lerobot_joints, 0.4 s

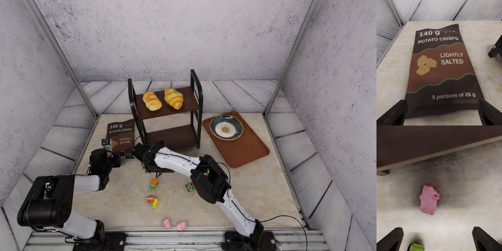R joints 58 133 112 -60 21 57, 319 73 65, 38 -6 -92, -4 -100 5, 87. L joints 2 89 25 34 -5 -1, 388 333 86, 87 11 -48, 11 -99 -4, 87. Camera -130 -59 886, 66 0 -75, -1 -100 -1
{"right_j1.pos": 57.7, "right_j2.pos": 132.6, "right_j3.pos": 112.1, "right_j4.pos": -59.9, "right_j5.pos": 20.7, "right_j6.pos": 56.5, "right_grip.pos": 100, "left_j1.pos": 2.0, "left_j2.pos": 88.9, "left_j3.pos": 25.4, "left_j4.pos": 34.1, "left_j5.pos": -4.9, "left_j6.pos": -0.6, "left_grip.pos": 100}

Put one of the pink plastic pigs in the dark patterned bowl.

{"right_j1.pos": 57.7, "right_j2.pos": 133.4, "right_j3.pos": 113.5, "right_j4.pos": -57.5, "right_j5.pos": 20.9, "right_j6.pos": 57.0, "right_grip.pos": 100, "left_j1.pos": 2.0, "left_j2.pos": 88.9, "left_j3.pos": 25.4, "left_j4.pos": 34.1, "left_j5.pos": -4.9, "left_j6.pos": -0.6, "left_grip.pos": 100}
